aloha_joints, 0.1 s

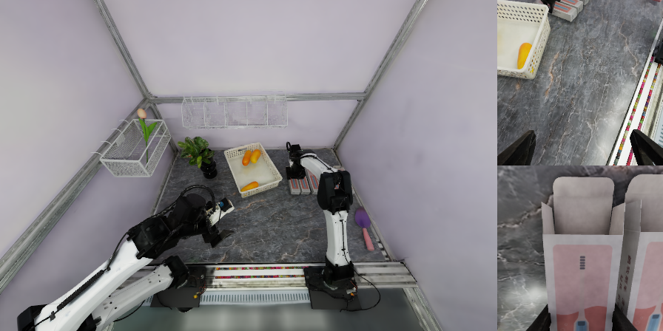R joints 10 136 112 -58 4 8, 489 -236 24, 17 -4 -98, 1 -100 5, 48. L joints -42 46 51 -51 12 13, 154 115 219, 35 -61 -71, -87 -50 0, 88. Camera -47 22 791, 64 1 -77, 1 -100 0
[-0.733, 0.807, 0.884, -0.885, 0.201, 0.221, 0.98, 0.170, 2.365, 1.952, -1.004, 0.075, 0.136, 0.53]

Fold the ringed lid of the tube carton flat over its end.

[-0.733, 0.807, 0.884, -0.885, 0.201, 0.221, 0.99, 0.169, 2.373, 1.961, -1.001, 0.069, 0.136, 0.66]
